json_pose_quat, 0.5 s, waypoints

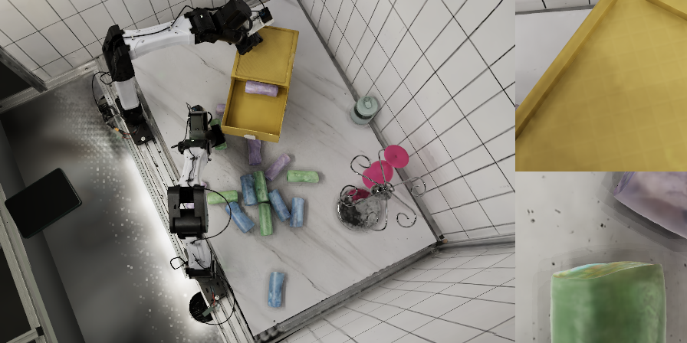R 238 107 43, 40 33 -86, 92 -17 36, 33. L 486 264 236, 69 -5 -73, -8 -100 0, 0. Camera 163 -364 1391, 10 20 -97, 89 -45 0
{"right": {"position": [0.238, 0.107, 0.043], "rotation": [0.011, 0.717, 0.643, 0.267], "gripper": 0.033}, "left": {"position": [0.486, 0.264, 0.236], "rotation": [0.013, 0.928, -0.038, 0.370], "gripper": 0.000}}

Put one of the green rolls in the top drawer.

{"right": {"position": [0.223, 0.096, 0.078], "rotation": [0.009, 0.717, 0.642, 0.271], "gripper": 0.014}, "left": {"position": [0.483, 0.265, 0.227], "rotation": [0.011, 0.935, -0.037, 0.354]}}
